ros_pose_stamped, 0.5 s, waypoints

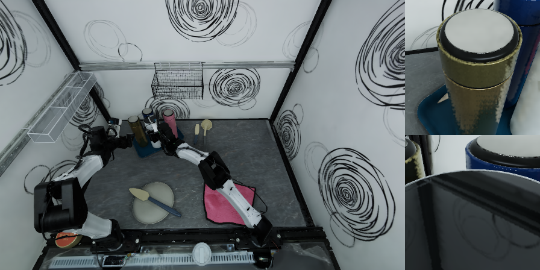R 535 211 165, 75 64 -18, 65 -76 1, 64. L 451 326 207, 89 -18 -42, -20 -98 0, 83. Camera -133 -56 881, 65 -2 -76, -2 -100 0
right_pose: {position: {x: 0.5353, y: 0.2108, z: 0.1655}, orientation: {x: -0.719, y: -0.271, z: -0.601, w: 0.219}}
right_gripper: {position: 0.0637}
left_pose: {position: {x: 0.4512, y: 0.3261, z: 0.2073}, orientation: {x: 0.839, y: -0.085, z: 0.534, w: 0.055}}
left_gripper: {position: 0.0835}

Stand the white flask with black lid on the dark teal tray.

right_pose: {position: {x: 0.5332, y: 0.2131, z: 0.1674}, orientation: {x: -0.717, y: -0.266, z: -0.605, w: 0.223}}
right_gripper: {position: 0.0226}
left_pose: {position: {x: 0.4511, y: 0.3260, z: 0.2073}, orientation: {x: 0.839, y: -0.086, z: 0.534, w: 0.055}}
left_gripper: {position: 0.0843}
